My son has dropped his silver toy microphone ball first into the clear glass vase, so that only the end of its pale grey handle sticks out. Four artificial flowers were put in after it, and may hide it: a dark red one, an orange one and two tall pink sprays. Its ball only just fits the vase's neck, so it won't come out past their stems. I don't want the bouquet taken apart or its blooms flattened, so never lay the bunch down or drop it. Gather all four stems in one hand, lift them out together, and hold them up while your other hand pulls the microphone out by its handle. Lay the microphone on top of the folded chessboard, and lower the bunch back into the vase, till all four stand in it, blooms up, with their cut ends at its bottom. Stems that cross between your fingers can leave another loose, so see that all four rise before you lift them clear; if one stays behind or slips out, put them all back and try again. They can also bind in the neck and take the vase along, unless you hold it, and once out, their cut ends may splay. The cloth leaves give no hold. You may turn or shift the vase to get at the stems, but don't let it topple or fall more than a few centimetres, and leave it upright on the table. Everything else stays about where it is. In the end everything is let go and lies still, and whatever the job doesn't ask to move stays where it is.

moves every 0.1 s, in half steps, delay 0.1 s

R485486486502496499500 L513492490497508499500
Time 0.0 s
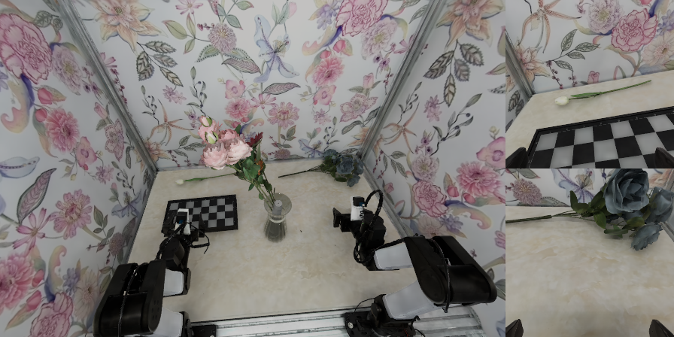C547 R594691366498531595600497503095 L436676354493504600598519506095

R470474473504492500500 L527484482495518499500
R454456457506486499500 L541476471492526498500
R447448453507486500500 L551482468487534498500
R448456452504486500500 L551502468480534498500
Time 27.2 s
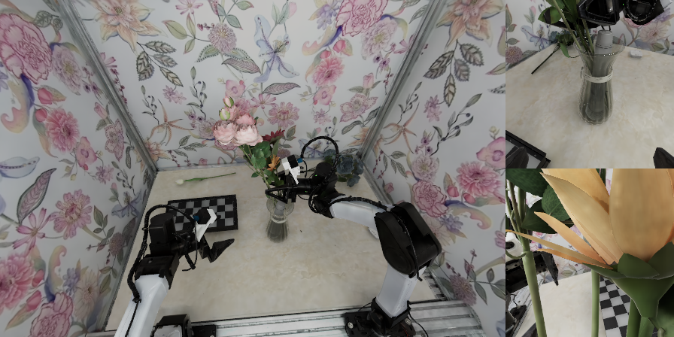C547 R511645360400495501499528596059 L478656328582527550552499415095

R494484497505502501468
R494482494505502501478
R495482496505502501468
R498482497505502501476
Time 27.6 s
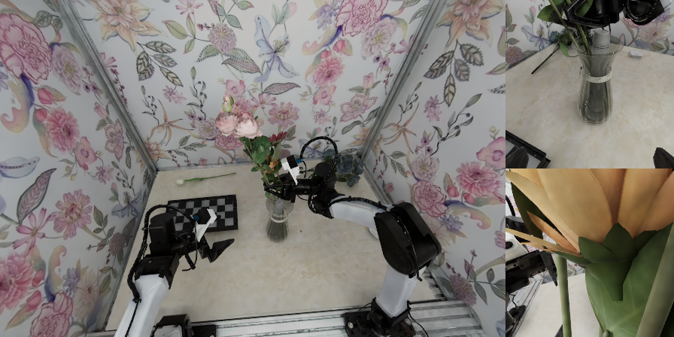C547 R510645360400495501500528596023 L478656328582527550552499415095

R498484497504502502481
R498484497504502502482
R498484497503502501482
R497486495
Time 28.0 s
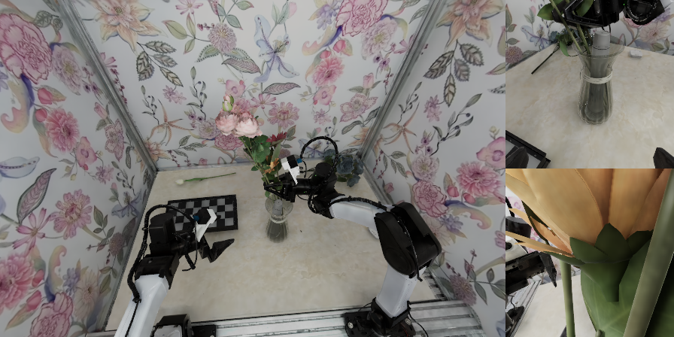C547 R510644360400495502500528596018 L478656328582527550552499415095

R497486495
R500486496
R500486496
R500488496
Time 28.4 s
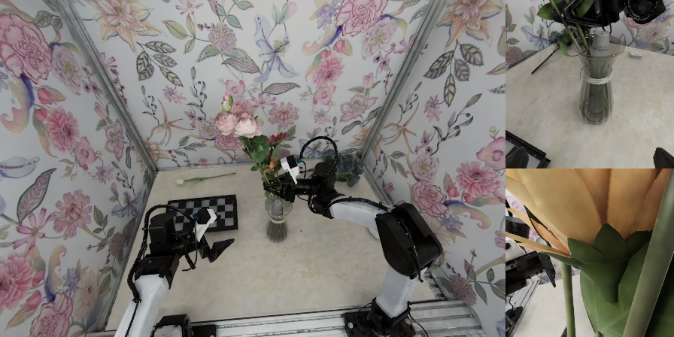C547 R510644360400495503501527596018 L478656328582527550552499415095

R501488497
R501490497
R499492498
R499494498
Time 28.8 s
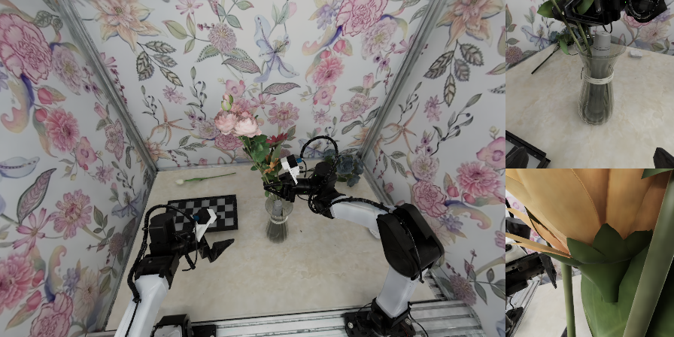C547 R510643359400495503501527596018 L478656328582527550552499415095

R500494500
R500494500
R500496500
R500496500
R500494500
R500496500
R500496500
R500496500
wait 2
R512494500503500505490
R523490500503500512490
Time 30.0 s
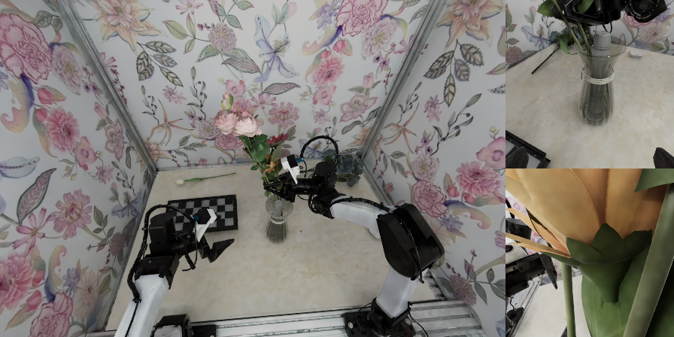C547 R510643359400495502501527596017 L478656328582527550552499415095

R527490495503492512490
R524500490502486511490
R518514487500480504490
R509528488497476499490
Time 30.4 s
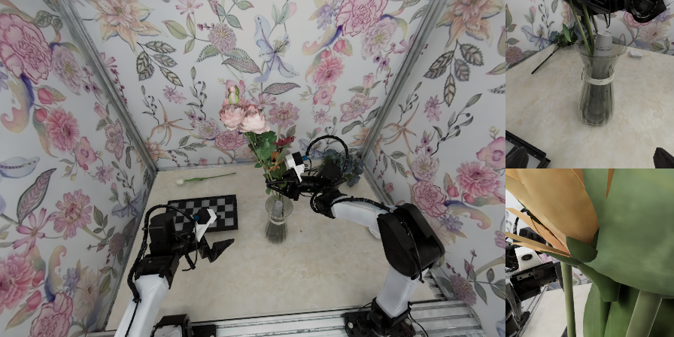C547 R512637356401487496493521597017 L478656328582527550552499415095

R498534489496476493490
R489532490497476490490
R486530492498480489490
R482534497497484488490
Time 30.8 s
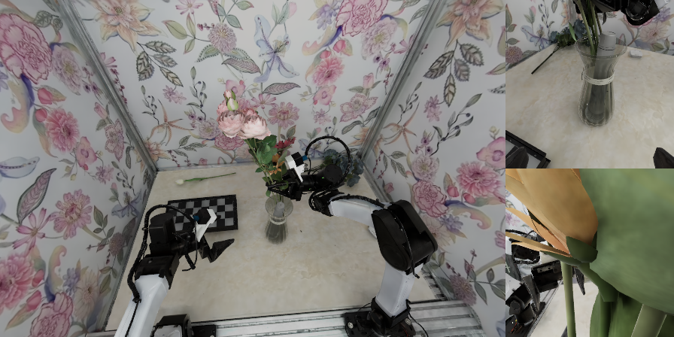C547 R512636353402488482480518596017 L478656328582527550552499415095

R486540504493492488518
R490544511489496490518
R495546515488500491515
R496542516489502493500
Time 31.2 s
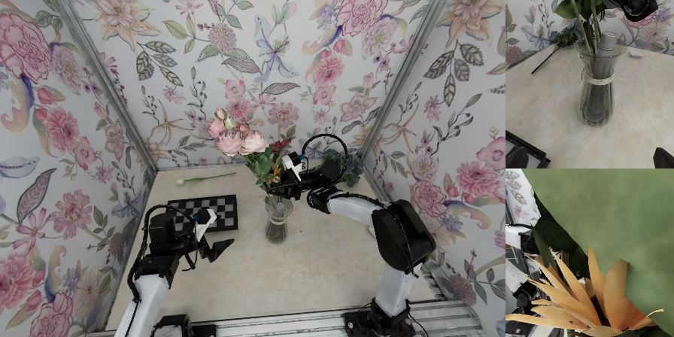C547 R511635351403491476475516596033 L478656328582527550552499415095

R496542516489502493500
R496542516487502494500
R514538520487502494510
R532532523489502493510
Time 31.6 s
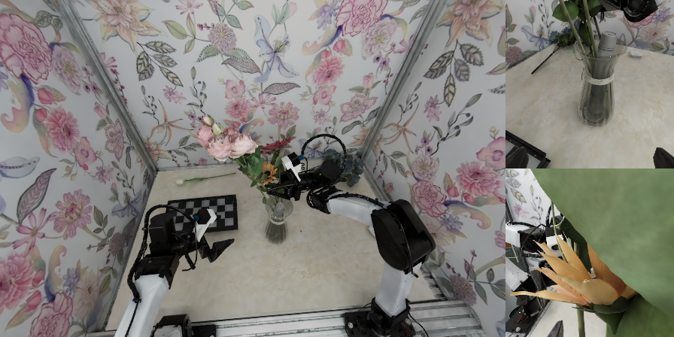C547 R511637351403491476475517595036 L478656328582527550552499415095

R552518521491506493525
R568510520495514496521
R577508517494524494528
R574498507497530495518
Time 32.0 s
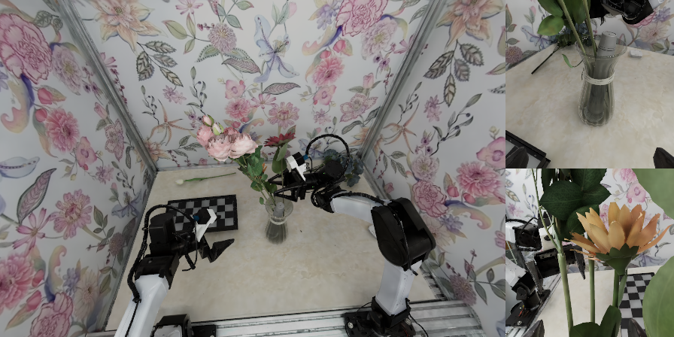C547 R517641355402494481480522595067 L478656328582527550552499415095

R559486502502526496509
R548492507502528496500
R542508512497528495500
R541518515494528494500
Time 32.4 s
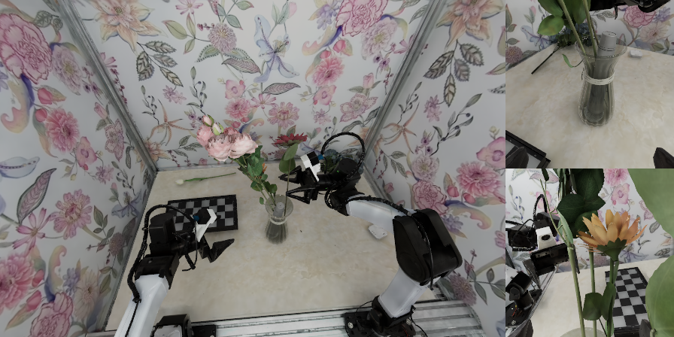C547 R526638355400495492491521597080 L478656328582527550552499415095

R539512514495526496500
R532508511498522497500
R527506507498520497500
R526506505498518497500
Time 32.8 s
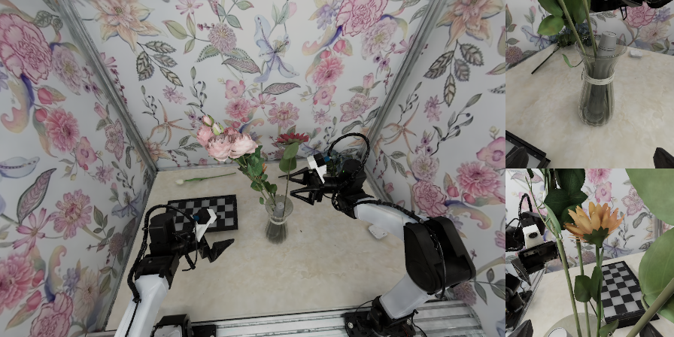C547 R531640357400498502501523597080 L478656328582527550552499415095

R528504504500518496500
R529504506501518497500
R526504505499516498500
R518504503499512498500
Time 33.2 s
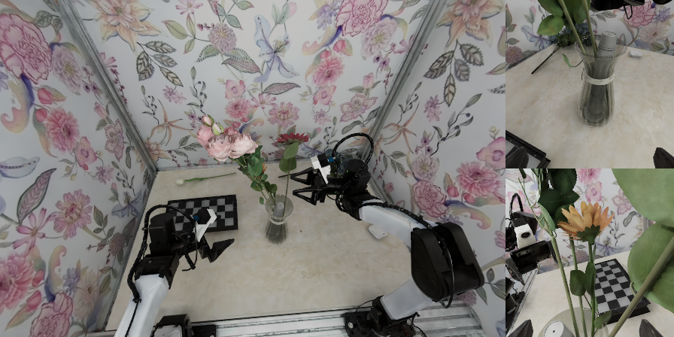C547 R534640357400499508508523597080 L478656328582527550552499415095

R513504502499508498500
R512502500500506500500
R511500498
R511498498
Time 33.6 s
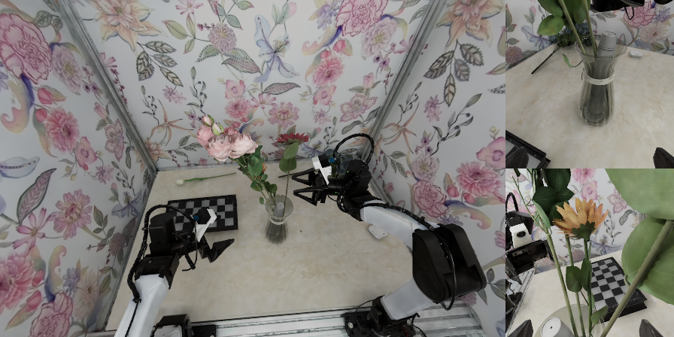C547 R534641358401500511510524597080 L478656328582527550552499415095

R509496499
R504494500
R502496499
hold
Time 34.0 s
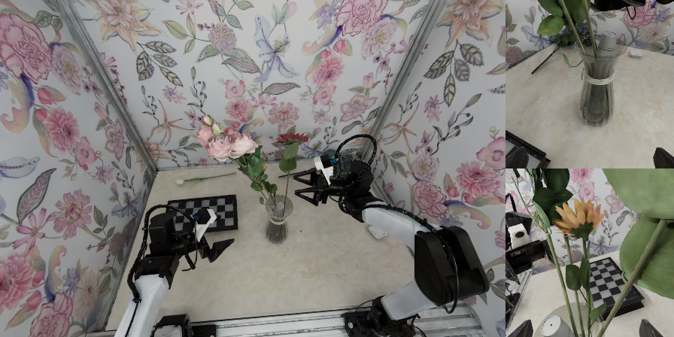C547 R535641358401500512512523596080 L478656328582527550552499415095

hold
hold
hold
R501498506493506500495
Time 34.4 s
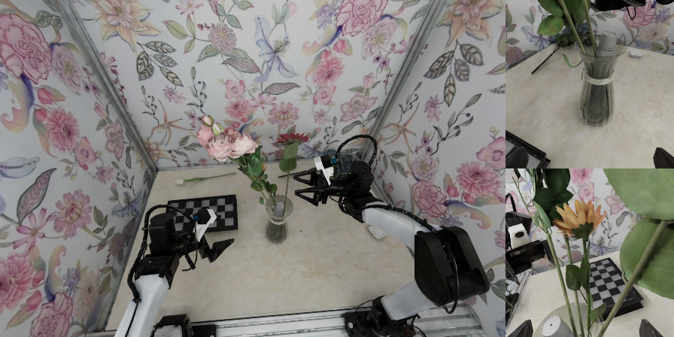C547 R535641358401500513512523597080 L478656328582527550552499415095

R503496512485514502495
R506492522474522504494
R506492529465528504494
R504494535458532504494
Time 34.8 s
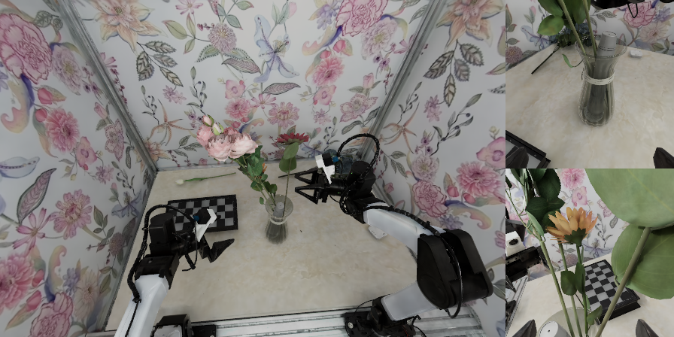C547 R536639359402499520519528594074 L478656328582527550552499415095

R502498536456534505494
R485500537464526502494
R465500535475518501494
R456498531484510500494
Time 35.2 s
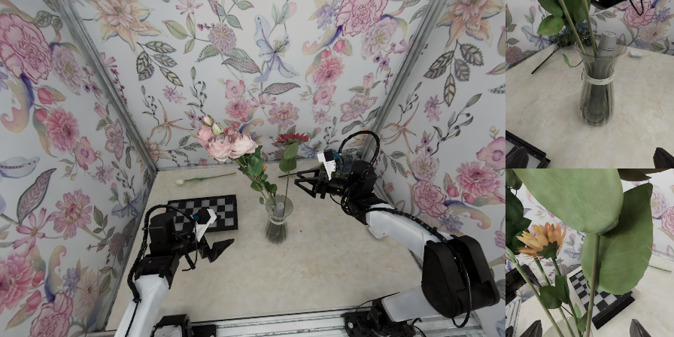C547 R536638363406502534532544584065 L478656328582527550552499415095

R457502530491506501494
R473512525493504500494
R483512519493502500494
R489504513497500499494
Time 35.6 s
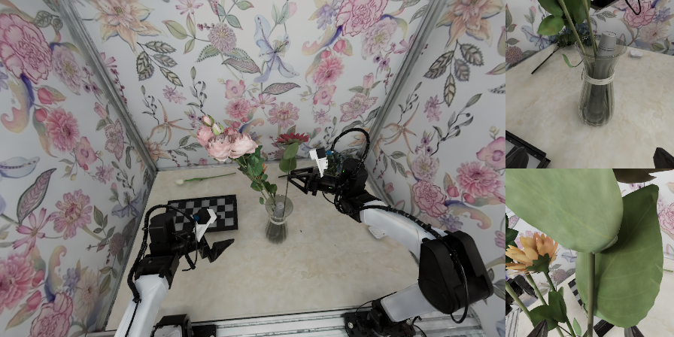C547 R532638366407503537534548581057 L478656328582527550552499415095

R490502511497498499494
R489502509499498498494
R489502509499498498494
R490504506499498498494
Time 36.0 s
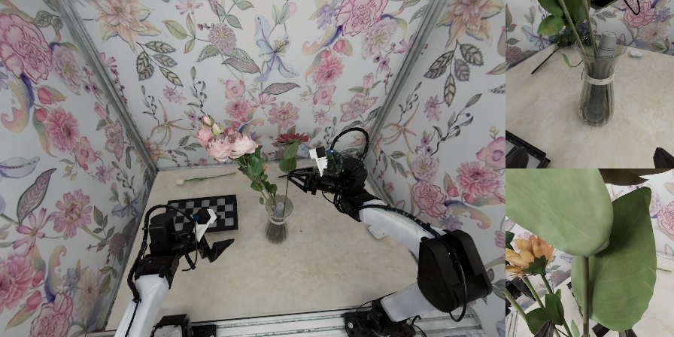C547 R531638367407503538535548581048 L478656328582527550552499415095

R492504502499498498494
R496504500500500500494
R498500501500500500494
R500500500502500499494
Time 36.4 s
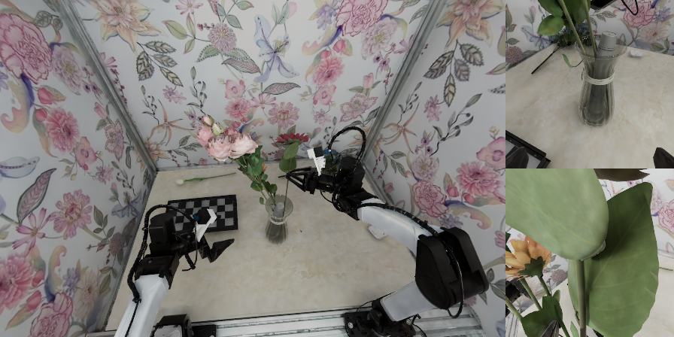C547 R530638367407504537534549580040 L478656328582527550552499415095

R500500500502500499494
R500500500500500500494
R500498500500500500494
R500498500500500500494
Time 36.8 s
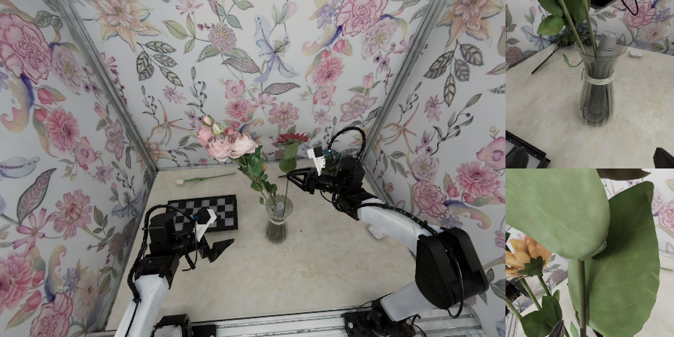C547 R530638367407504537534549580032 L478656328582527550552499415095

R500498500500500500494
R500500500500500500494
R500500500500500500494
R500500500500500500494
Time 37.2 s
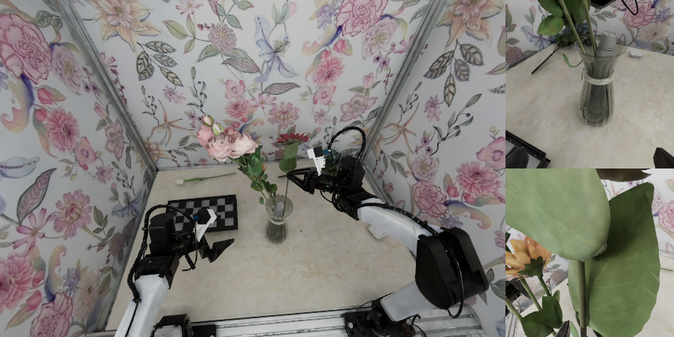C547 R530638367407504537534549580023 L478656328582527550552499415095

R500500500500500500494
R500500500500500500494
R500500500500500500494
R500500500500500500494
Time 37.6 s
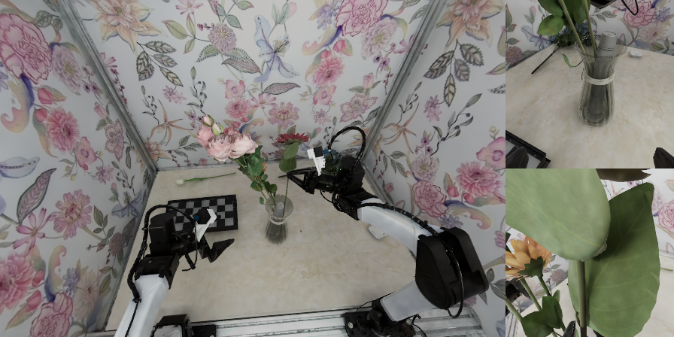C547 R530638367407504537534549580015 L478656328582527550552499415095

R500500500500500500495
R500500500500500500495
R500500500500500500495
hold
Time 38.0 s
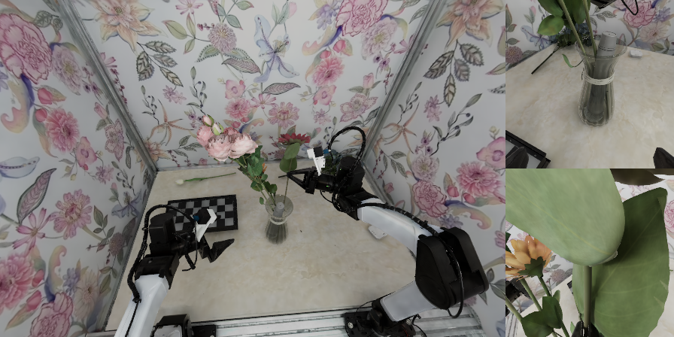C547 R530638367407504537534549580004 L478656328582527550552499415095

hold
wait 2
R489500502502490499507
R478498502501480497500
R462498502501468495500
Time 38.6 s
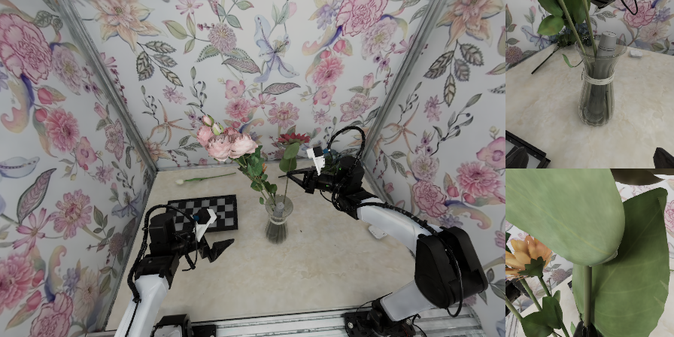C547 R529638368407505535533549581003 L478656328582527550552499415095

R452500498500458493500
R447500492502452492500
R447502485500448493500
R466506481499462494500
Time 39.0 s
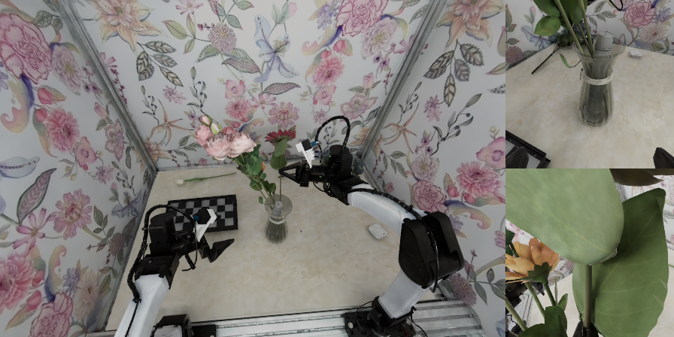C547 R522637370402507517518548586003 L478656328582527550552499415095

R471510475499464494500
R473512474499466494500
R472510477497464495500
R475514478497466495500
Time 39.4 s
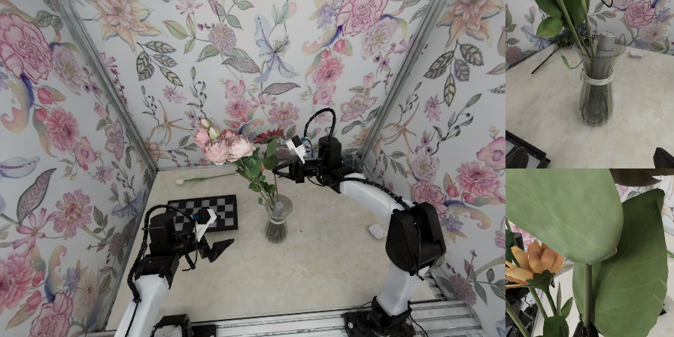C547 R517636370401510501506546589003 L478656328582527550552499415095

R480514477495470496500
R482516478496472498500
R484516477496474498500
R488516479496480498500
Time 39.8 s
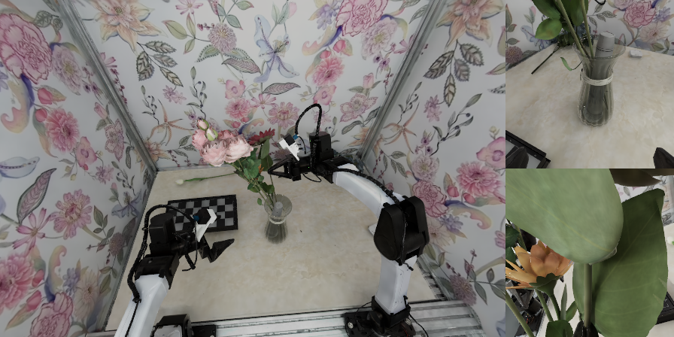C547 R514636369401512488495546588003 L478656328582527550552499415095

R491514480496482498500
R492514482496482498500
R493512483496484500500
R497514483496488500500
